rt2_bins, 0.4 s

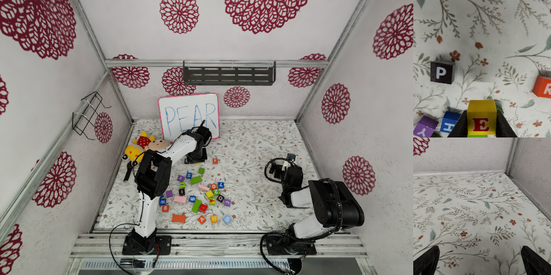R 360 -350 80, 92 -21 -32, -21 -98 4, 93. L 387 103 61, 18 1 -98, 15 -99 1, 28. Camera -125 51 884, 64 0 -77, 0 -100 0

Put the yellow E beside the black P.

0 128 128 128 128 128 128 0 138 135 114 133 131 110 196
